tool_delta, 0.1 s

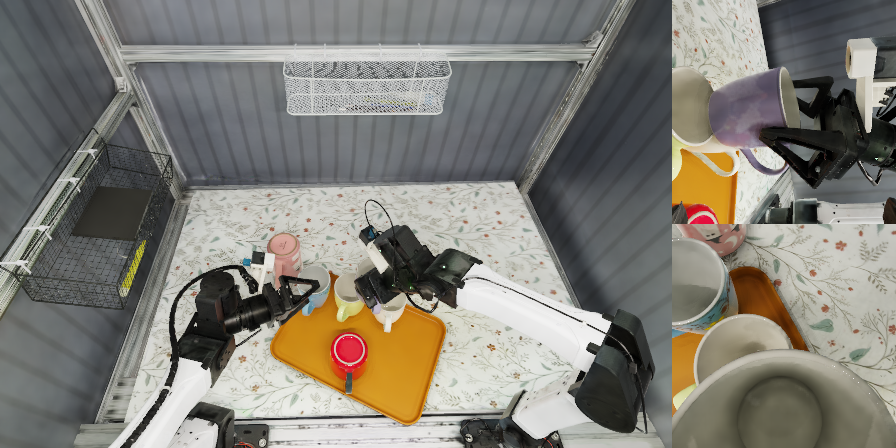R 84 701 411, -35 81 47, 81 1 59, 88. L -64 663 351, 88 20 44, 29 -95 -15, 97. Camera 882, -1 78 63, 100 1 0

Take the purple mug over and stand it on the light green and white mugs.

R503501496499502500459 L500500500500500500499
